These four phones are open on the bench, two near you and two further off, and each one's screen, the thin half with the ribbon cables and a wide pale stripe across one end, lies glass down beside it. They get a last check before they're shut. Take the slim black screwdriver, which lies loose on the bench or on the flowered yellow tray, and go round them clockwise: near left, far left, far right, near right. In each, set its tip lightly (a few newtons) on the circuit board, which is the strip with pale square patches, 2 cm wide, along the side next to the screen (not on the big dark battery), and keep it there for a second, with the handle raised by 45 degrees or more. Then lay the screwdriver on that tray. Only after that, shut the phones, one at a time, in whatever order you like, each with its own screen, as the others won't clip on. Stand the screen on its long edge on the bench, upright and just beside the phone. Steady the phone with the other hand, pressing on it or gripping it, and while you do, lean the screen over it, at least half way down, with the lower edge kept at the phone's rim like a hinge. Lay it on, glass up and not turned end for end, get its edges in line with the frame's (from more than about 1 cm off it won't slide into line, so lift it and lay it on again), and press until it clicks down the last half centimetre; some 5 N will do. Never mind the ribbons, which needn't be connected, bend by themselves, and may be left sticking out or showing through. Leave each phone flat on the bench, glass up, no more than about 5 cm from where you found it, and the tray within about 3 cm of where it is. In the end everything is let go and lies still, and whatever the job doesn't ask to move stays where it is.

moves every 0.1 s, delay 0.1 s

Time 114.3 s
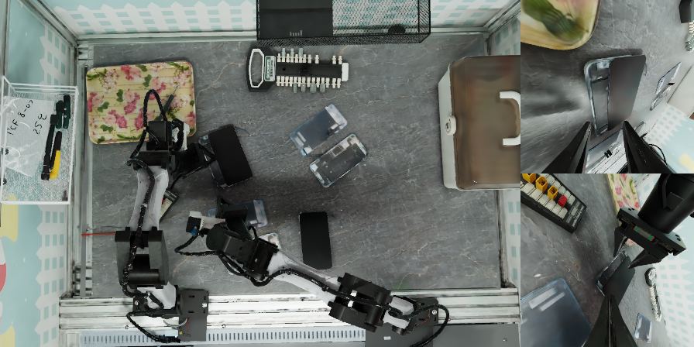C585 R475846270463557573525430567000 L472854291558581510576441528046

R499503500 L496485496497500504510
R500503500 L496475496498499503500
R499503500 L501468515506497504500
R499503500 L507463532515496504500
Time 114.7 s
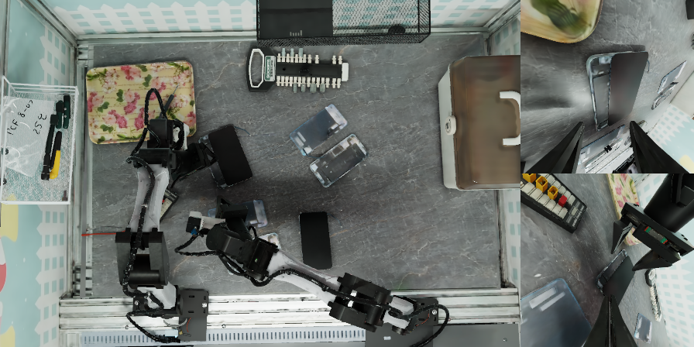C585 R475846270463557573525430567000 L471852290556582507578445530059

R499503500 L517471534516497504472
R499503500 L527482528515500504472
R499503500 L524497514508501504460
R500502500 L516508504503501503467
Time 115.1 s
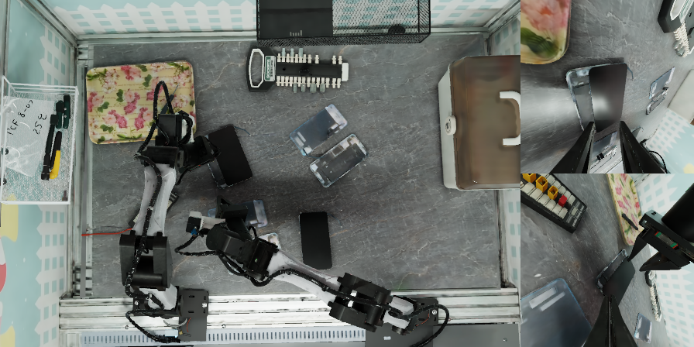C585 R475846270463557573525430567000 L477848296554583514579444526026

R499502500 L505514499499500503481
R499502500 L499518495496499503500
R500502500 L498513497498499503500
R500502500 L499507500
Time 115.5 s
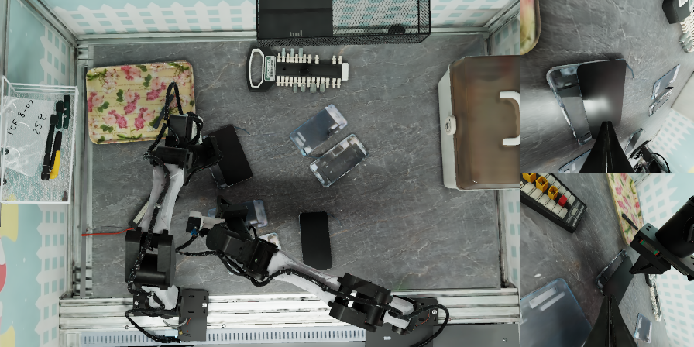C585 R475846270463557573525430567000 L480852295553584512580446526000

R500502500 L499502502
R500502500 L499499504
R500502500 L499500503
R500502500 L499500503
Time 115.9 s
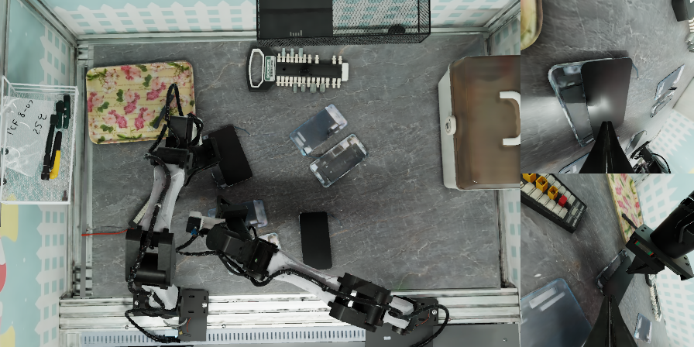C585 R475846270463557573525430567000 L480853294553584512580446526000

R500502500 L499499502
hold
hold
hold
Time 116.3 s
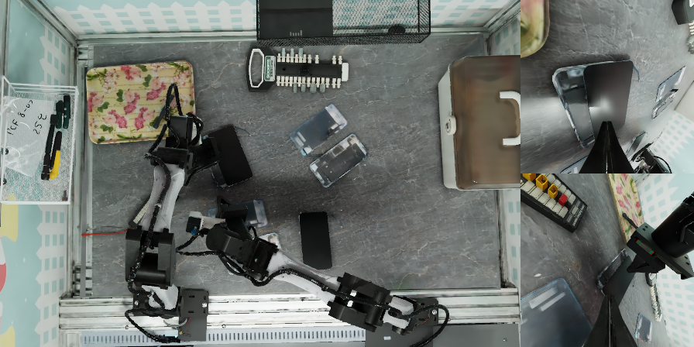C585 R475846270463558573525430567000 L479854295551585513581447526000

L501498500
L501498500
L501498500
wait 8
L496500503500496507514
L491501506500492513507
L491497508503489523520
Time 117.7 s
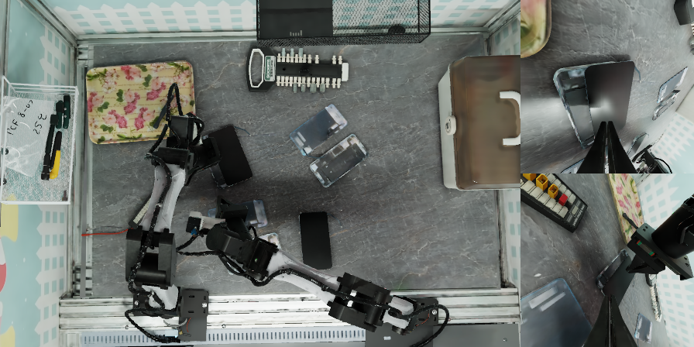C585 R475846270463558573524430567000 L479854295549586513582450528006

L493490511505487530514
L502480514509489532528
L508474517510491532519
L510480514509493527529
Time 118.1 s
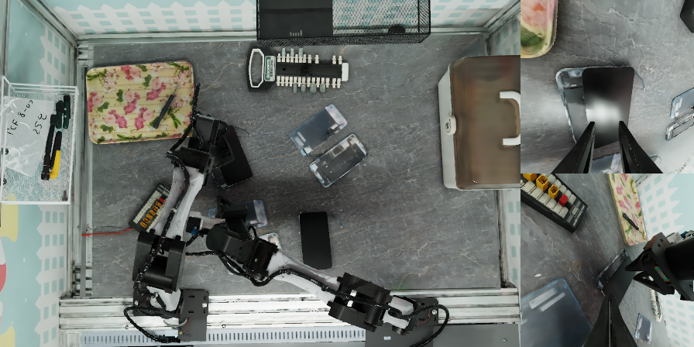C585 R475846270463558573524430567000 L483852297525595520590470530035

L509490511506495522520
L500513501498495517529
L493530494493496513519
L487534491491496511525
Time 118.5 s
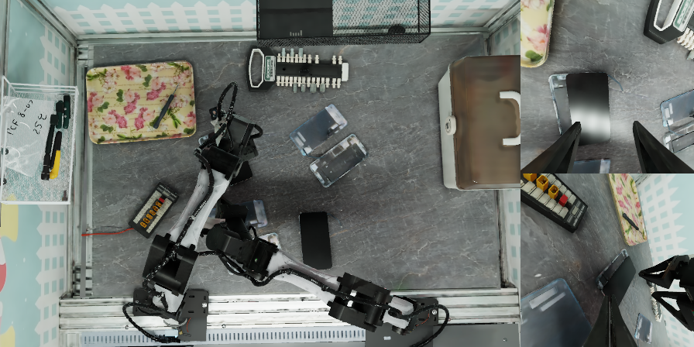C585 R475846270463558573524430568000 L490847300509595529594483529072

L486529491492497509516
L488522492494498507508
L489518494495498506500
L490515495495498505500
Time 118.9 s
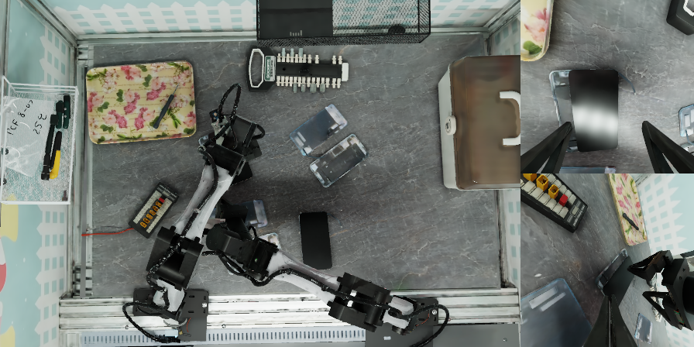C585 R475846270463558573524430568000 L489852298504597525594488531092

L491514496496498504500
L491514496496499504500
L492514496496499504500
L493512496496499504500
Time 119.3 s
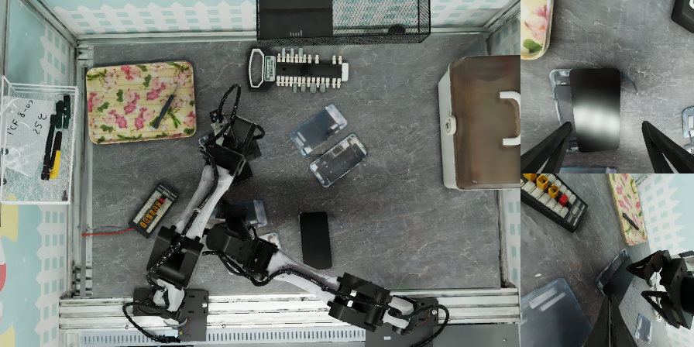C585 R475846270463558573524430568000 L488853298503597524594489531092

L495508497497499503500
L496503498
L498499500
L499498501
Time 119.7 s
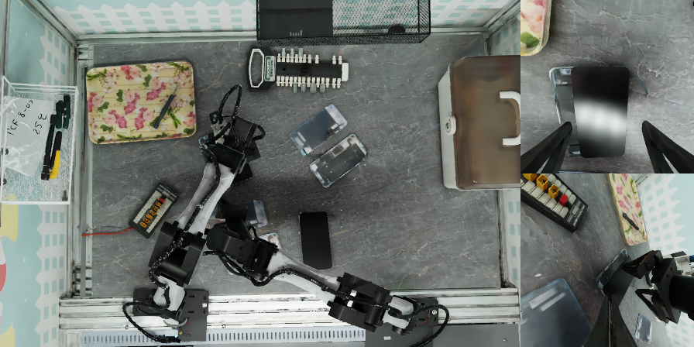C585 R475846270463558573524430568000 L487856297500598521595493532092

L499498501
L500498501
L500498501
L500498501
L500498501
L500498501
L500498501
hold
hold
L500498501
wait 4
L500501500
L500504500499500500500
L500505499
L500508498498500501500
L500511498
L500512498497501501500
L499515497496501502500
L499518496495501502500
L499517497496501502500
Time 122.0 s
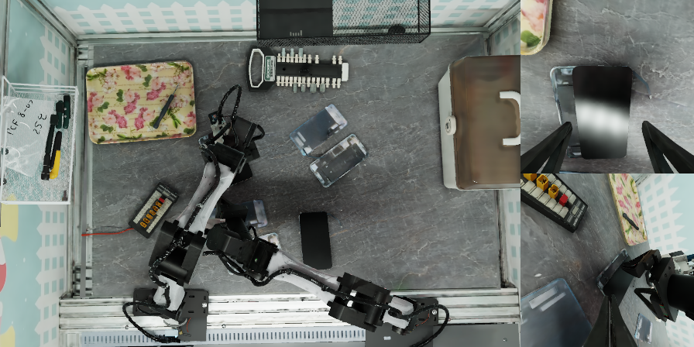C585 R475846270463558573524430568000 L486857297499598520594494533092

L500515497496501502500
L499515497497501502500
L500513497497501501500
L499514497497501501500
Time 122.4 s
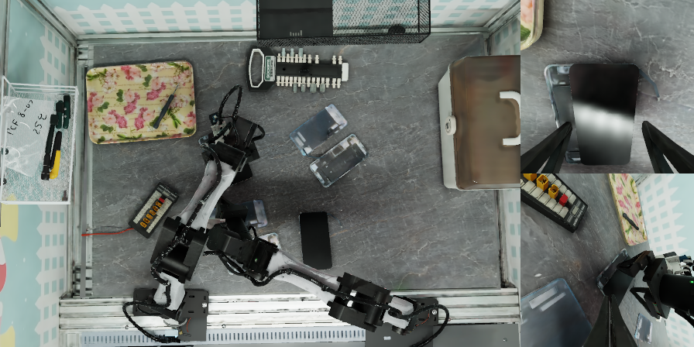C585 R475846270463558573524430568000 L486859296498598517594496533092

L499515496496501502500
L499515496496501502500
L499517496496501502500
L499518495496501502500
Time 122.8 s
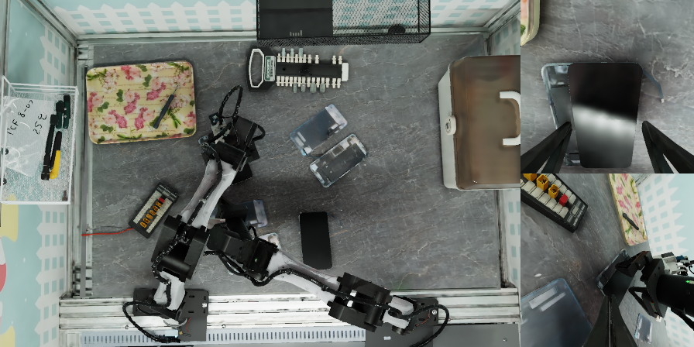C585 R475846270463558573524430568000 L486860296498599517594497533092

L499518495496501502500
L500500500500500500500
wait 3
L500501500500500500473
L500500500500500500473
L500499500500500500485
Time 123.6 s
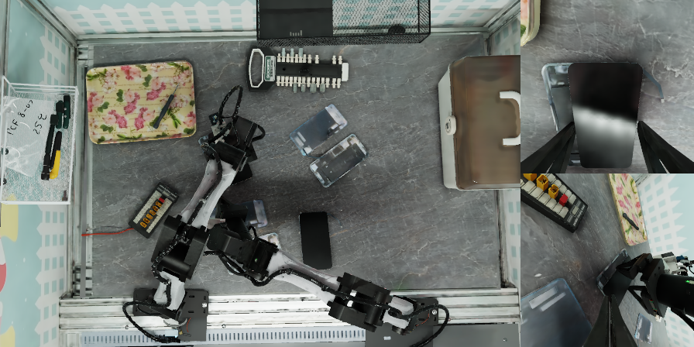C585 R475846270463558573524430568000 L486860296497599517594497533078

L501498501500500500489
L502485504504500498489
L504471507508500496489
L508460516511500495490
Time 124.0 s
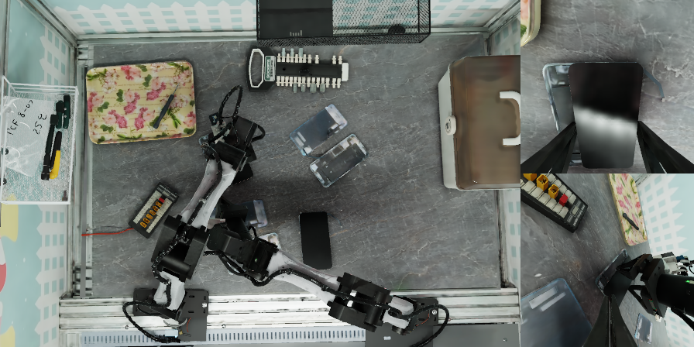C585 R475846270463558573524430568000 L486860296498599517594497533077

L511452523514501493490
L506459520513501494490
L498471513509501496490
L488484502505500498490
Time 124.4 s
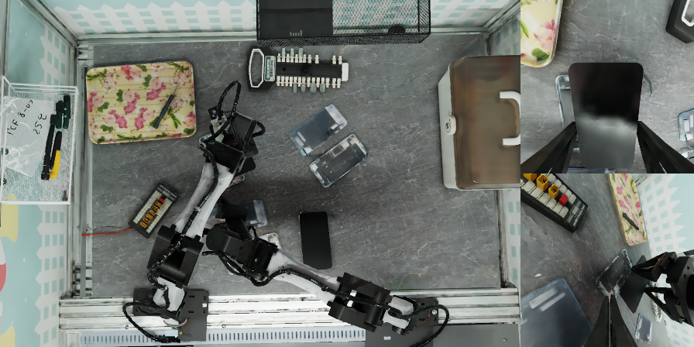C585 R475846270463558573524430568000 L487850301502596526594489532077

L482493495502500500490
L485506488498501501490
L490514487496502502490
L495521487495502502490
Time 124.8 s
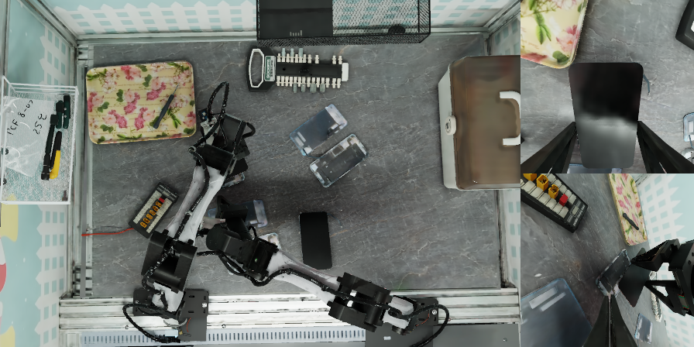C585 R475846270463558573524430568000 L482850298500597525593491535077

L496525487493502502490
L497525489494502502490
L498525491494502502490
L499521492495502502490
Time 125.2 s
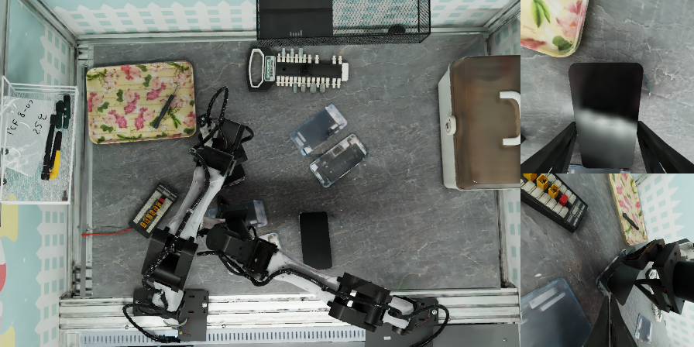C585 R475846270463558573524430568000 L480855295498598520593495535077

L500515496497502501490
L501510498
L501509498
L501509498
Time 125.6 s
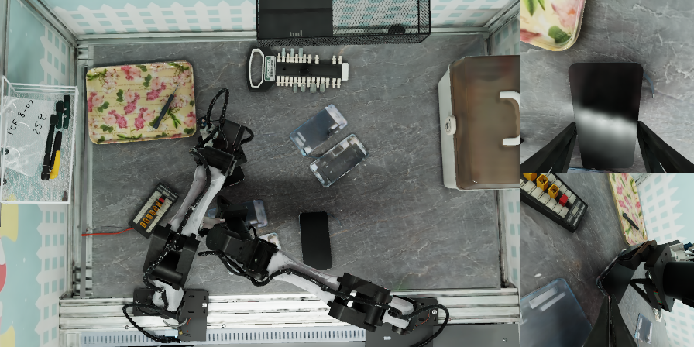C585 R475846270463558573524430568000 L480857294497598518593496535077

L501509498
L501508498
L500507497
L500505497
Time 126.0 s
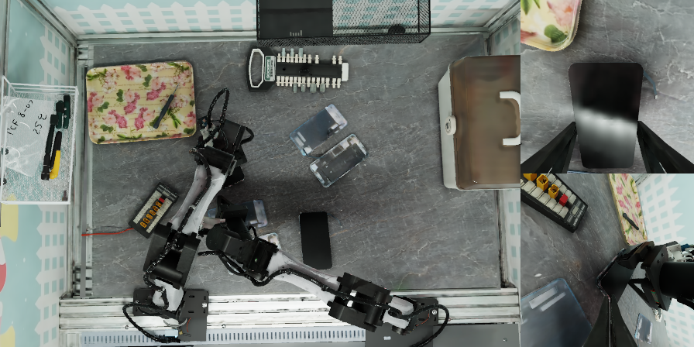C585 R475846270463558573524430568000 L480858294497598518594497534077

L501504497
hold
hold
hold
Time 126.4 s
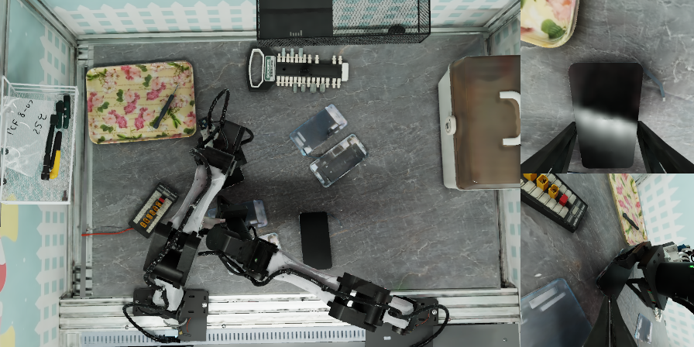C585 R475847270463558573524430568000 L479859293497599516594497534077

hold
hold
hold
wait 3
L500500501500500500516
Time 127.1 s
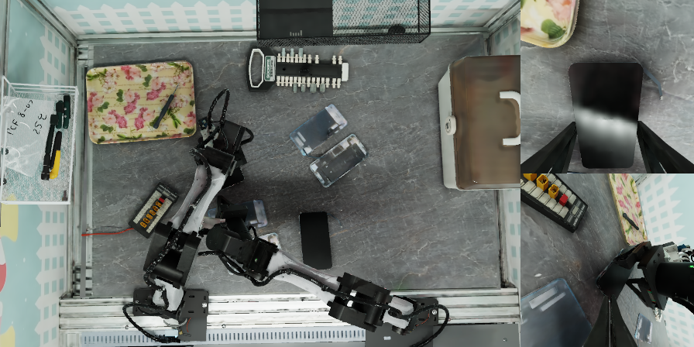C585 R475847270463558573524430568000 L479859293497599516594497534077

L500500501500500500516
L500499501500500500512
L500498501
L500497501
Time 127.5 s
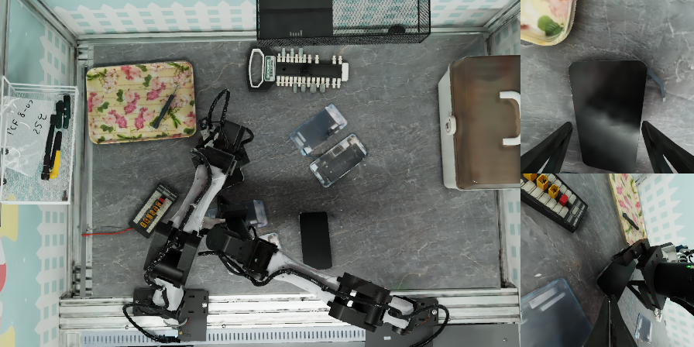C585 R475847270463558573524430568000 L480860293497599516594497534091

L500497501
L500495502
L500494503502500500500
L499480499
L498466494502501499500
L511451505507505488500
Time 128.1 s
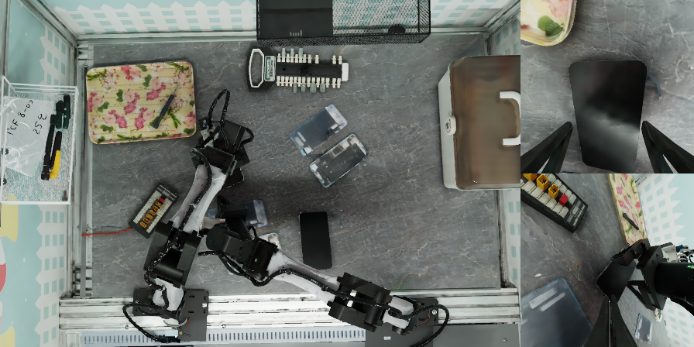C585 R475847270463558573524430568000 L479859293497599515594498534091

L526439518512510476500
L525450521511512467481
L515467517508512463481
L502484511504510464460
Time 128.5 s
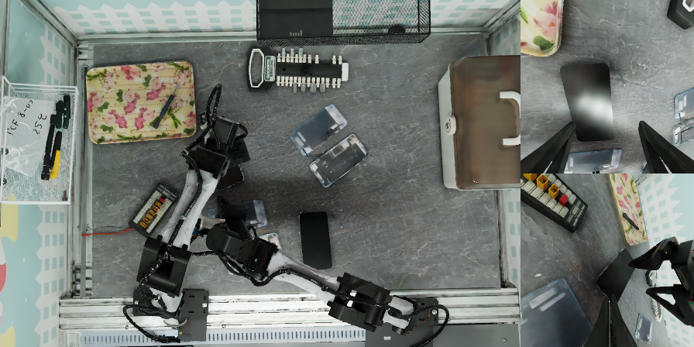C585 R475847270463558573524430568000 L484847296518596521593477527078

L498492506503510466466
L498499502501507474460
L497505500500505481466
L500514495497503489470
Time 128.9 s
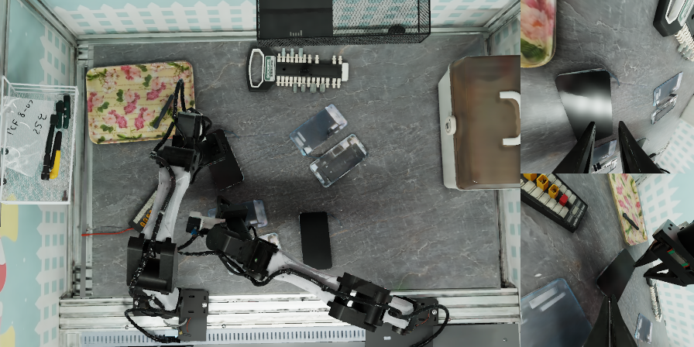C585 R475847270463558573524430568000 L480848298544588518584452525022

L502523490494503493486
L503519491495502496500
L502512494498502497500
L501503499
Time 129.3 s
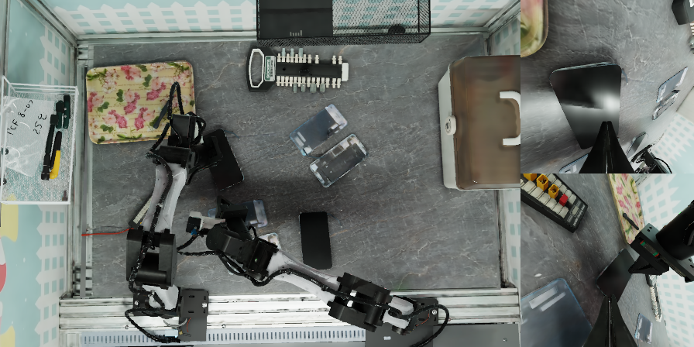C585 R475847270463558573524430568000 L479853295549586512582449527000

L501500501501501497500
hold
hold
hold
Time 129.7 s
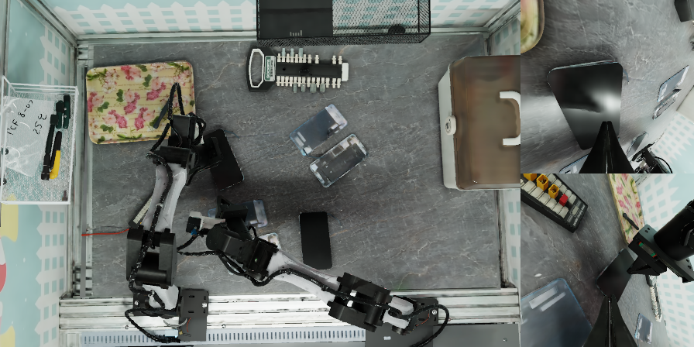C585 R475847270463558573524430568000 L480854295550586511582449527000

hold
hold
hold
L500502499
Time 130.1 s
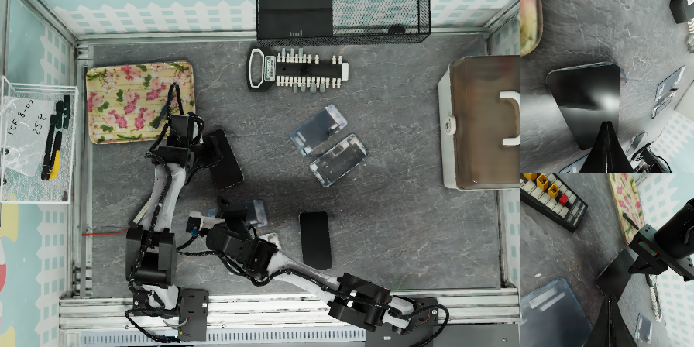C585 R475847270463558573524430568000 L480853295552585512581447526000

hold
hold
hold
hold
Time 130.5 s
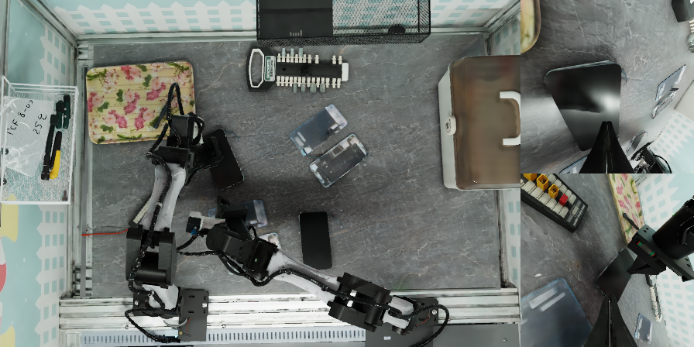C585 R475847270463558573524430568000 L480854295552585512581447526000

hold
L500503499
L500506498498500501500
L500510497
L500511498497500501500
L500511498497500501500
L500511498496500501500
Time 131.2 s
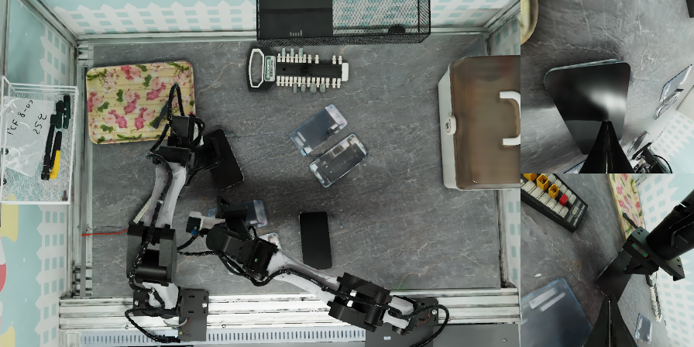C585 R475847270463558573524430568000 L480857294552585509581448527000

L500511498497500501500
L500511498497500501500
L497514496495499503500
L496517494494499504500
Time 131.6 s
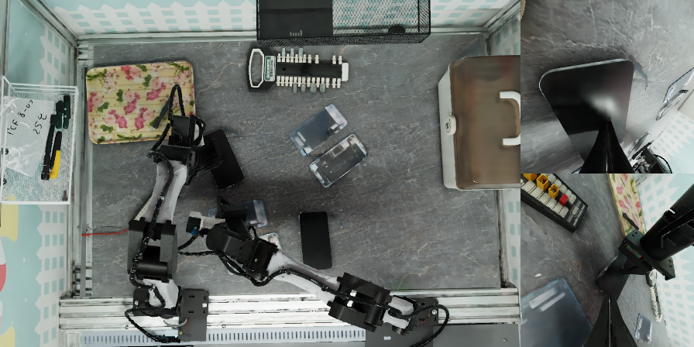C585 R475847270463558573524430568000 L480859294552585507580448529000

L494516492494499505500
L492520490493499507500
L491523488492499508500
L489526486491499509500
